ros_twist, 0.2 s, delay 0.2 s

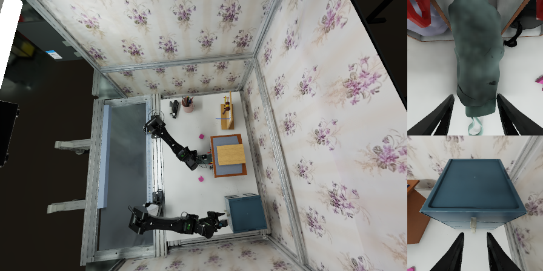R 442 -390 214, 85 2 -53, 2 -100 0, 35. L 313 -1 39, 41 1 -91, -4 -100 -2, 70. Camera 352 -168 1279, 3 27 -96, 99 -11 0

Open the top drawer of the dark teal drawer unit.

right_twist: {linear: {x: 0.000, y: 0.000, z: 0.000}, angular: {x: 0.00, y: 0.00, z: 0.00}}
right_gripper: {position: 0.036}
left_twist: {linear: {x: -0.068, y: 0.004, z: 0.018}, angular: {x: 0.00, y: -0.70, z: 0.00}}
left_gripper: {position: 0.070}
